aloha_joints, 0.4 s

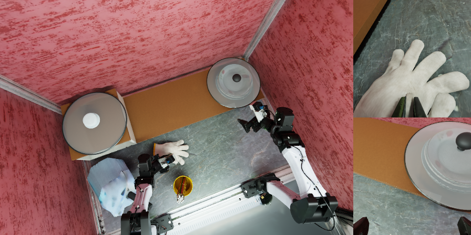R joints -17 75 53 -23 -30 -24, 364 -333 196, 74 27 -62, 34 -94 -1, 97. L joints -14 100 37 14 44 52, 316 101 48, 27 -79 -55, -96 -20 -20, 9. Camera 250 77 1064, 25 -8 -97, -34 -94 -1
[-0.244, 1.753, 0.641, 0.252, 0.773, 0.916, 0.09, -0.305, 1.303, 0.928, -0.401, -0.516, -0.419, 0.98]

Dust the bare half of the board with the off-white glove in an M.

[-0.244, 1.715, 0.656, 0.205, 0.775, 0.916, 0.00, -0.305, 1.303, 0.928, -0.401, -0.516, -0.419, 0.98]
